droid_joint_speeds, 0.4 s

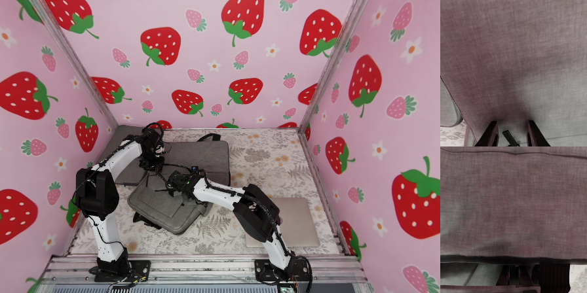R joints 57 117 89 -48 19 51, 291 33 64, 41 2 -91, 4 -100 -1, 12. L joints -10 118 98 -65 0 0, 410 236 82, 10 -2 -100, -17 -99 0, 29. Camera -92 -88 879, 63 1 -78, 0 -100 -2

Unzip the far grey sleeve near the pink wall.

[0.00, 0.01, 0.01, -0.01, 0.00, -0.01, 0.92, 0.01, 0.00, 0.00, 0.00, 0.01, 0.00, 0.68]
